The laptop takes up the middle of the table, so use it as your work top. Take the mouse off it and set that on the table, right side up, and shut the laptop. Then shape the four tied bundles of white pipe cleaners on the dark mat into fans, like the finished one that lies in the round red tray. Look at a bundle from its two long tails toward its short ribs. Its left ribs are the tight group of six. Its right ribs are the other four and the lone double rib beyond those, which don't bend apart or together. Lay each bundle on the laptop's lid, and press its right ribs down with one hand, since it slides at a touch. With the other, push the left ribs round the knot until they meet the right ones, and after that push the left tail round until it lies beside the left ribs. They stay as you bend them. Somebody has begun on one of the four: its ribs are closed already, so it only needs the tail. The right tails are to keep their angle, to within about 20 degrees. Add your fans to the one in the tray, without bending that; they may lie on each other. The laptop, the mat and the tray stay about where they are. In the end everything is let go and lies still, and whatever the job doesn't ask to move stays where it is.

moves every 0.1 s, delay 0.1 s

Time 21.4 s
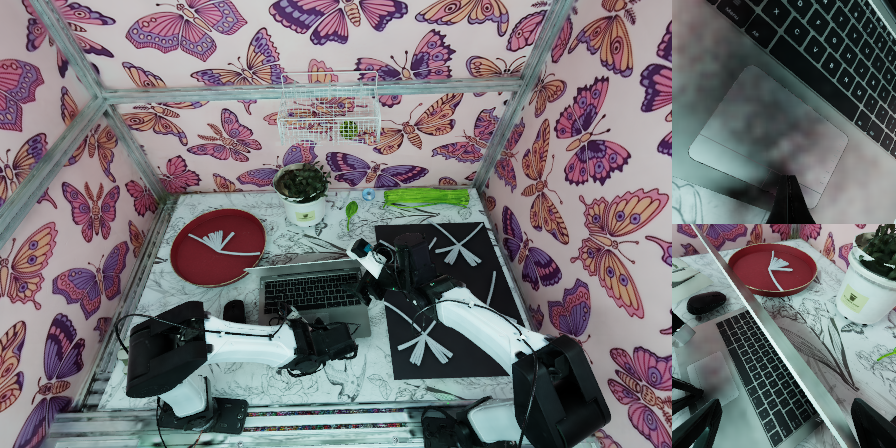C551 R505679354425551542544492589093 L482717328498583556573463557000

R494520472490494495500 L495465468494512496500
R495521473490495495500 L492465469493513495500
R496523473489496494500 L487470468493515497500
R496531468487497491500 L486474466492516499500
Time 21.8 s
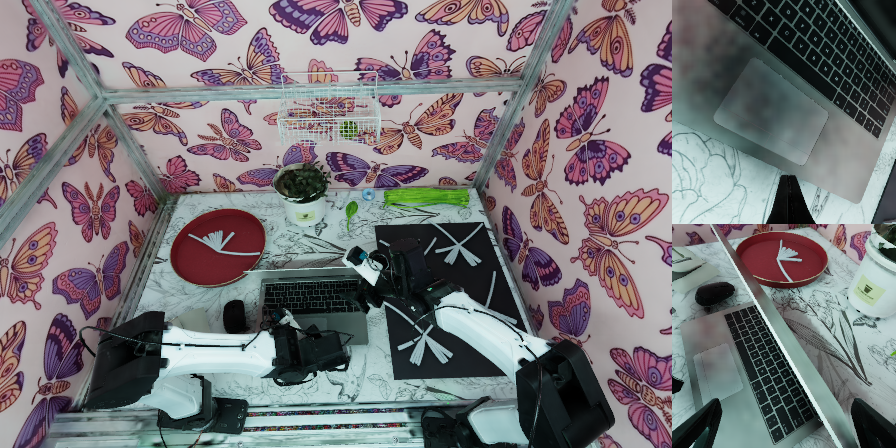C551 R504681350427555540543492590093 L481707319507584553577462551000

R496538462485498488500 L486474466492517499500
R497545459483499486500 L486474466492517499500
R498548458482499485500 L485474466492517499500
R500549461481500485500 L488481474493513500500
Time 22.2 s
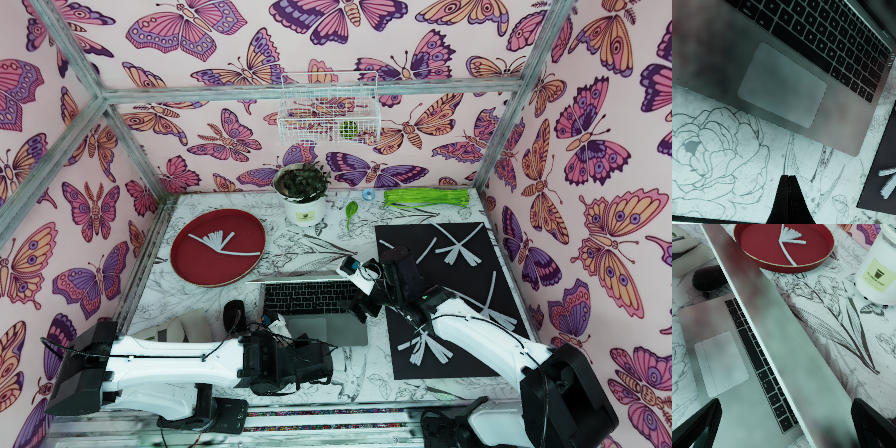C551 R503686345433562540544490589093 L477700310516587547583462541000

R501550462480501484500 L491488482495509500500
R502551466480502484500 L495493490496505500500
R503554467480502483500 L499493493497504499500
R504555469480503482500 L501492495498504498500
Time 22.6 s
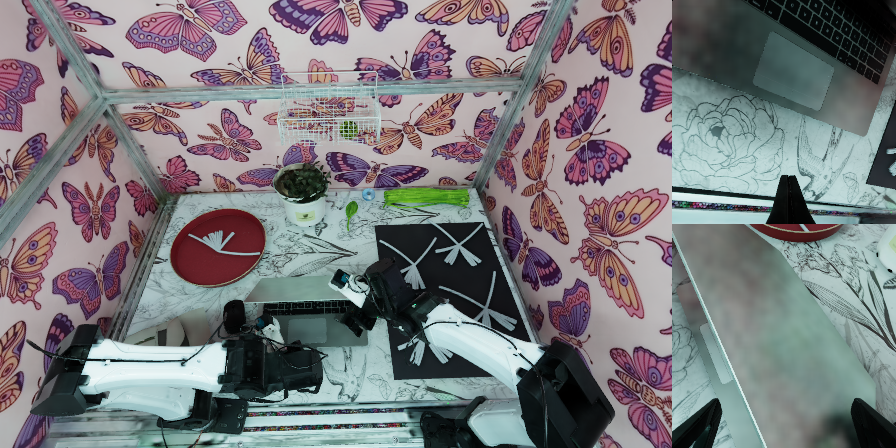C551 R501693339441572537545491589093 L474698306517589543586465537000

R506554471480504482500 L502492495498504498500
R508553474481504482500 L502491495498503497500
R509548477482504483500 L503492496498503497500
R510542480484504484500 L503493497499502498500
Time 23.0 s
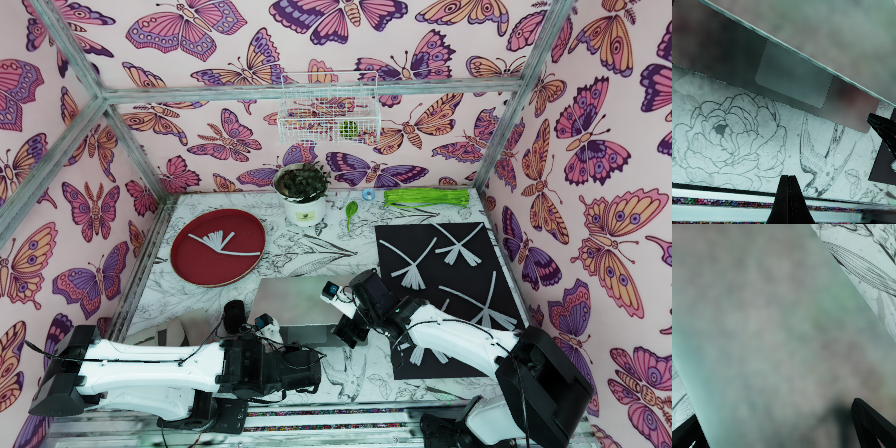C551 R499703334450581532546494588093 L474697305518589542587466536000

R511533483486503487500 L504495499
R511531484486503489500 L503496500
R511532484486504490500 L503498500
R511535484485504489500
